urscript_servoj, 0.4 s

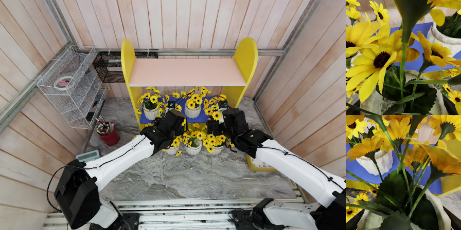R joints 28 77 58 -18 17 9, 377 -160 228, 81 11 -57, 15 -99 3, 90. L joints -43 91 72 -22 -30 -20, 382 63 227, 82 -9 -57, -14 -99 -5, 88. Camera -50 61 802, 63 -1 -77, -2 -100 0
servoj([0.4966, 1.3428, 1.0181, -0.3087, 0.3052, 0.1624]) # right
rq_move(13) # right
servoj([-0.7453, 1.5964, 1.2585, -0.3784, -0.5194, -0.3443]) # left
rq_move(18) # left

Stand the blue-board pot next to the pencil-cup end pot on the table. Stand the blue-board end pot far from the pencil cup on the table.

servoj([0.6336, 1.1489, 0.9108, -0.3333, 0.3193, 0.1761]) # right
rq_move(125) # right
servoj([-0.8312, 1.3535, 1.0826, -0.3526, -0.4820, -0.3056]) # left
rq_move(128) # left
